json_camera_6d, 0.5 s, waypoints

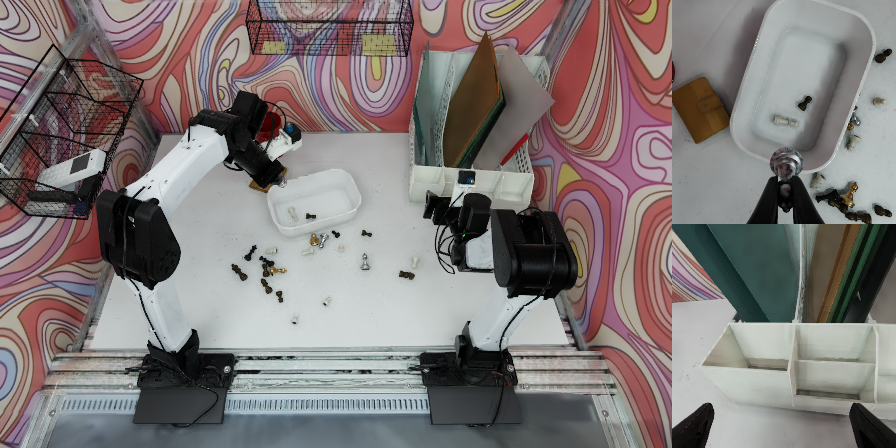R 285 -74 987, -6 -61 79, 99 3 10, 90. L -141 -108 901, 31 27 91, 64 65 -41, 12. Camera 879, -1 -56 -83
{"right": {"position": [0.285, -0.074, 0.987], "rotation": [0.087, -0.795, -0.600, 0.995, 0.034, 0.099], "gripper": 0.090}, "left": {"position": [-0.141, -0.108, 0.901], "rotation": [0.703, -0.711, -0.025, 0.641, 0.647, -0.413], "gripper": 0.012}}

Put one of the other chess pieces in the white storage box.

{"right": {"position": [0.285, -0.074, 0.987], "rotation": [0.087, -0.795, -0.601, 0.995, 0.034, 0.099], "gripper": 0.090}, "left": {"position": [-0.074, -0.094, 1.025], "rotation": [0.562, -0.758, -0.330, 0.629, 0.651, -0.424], "gripper": 0.000}}
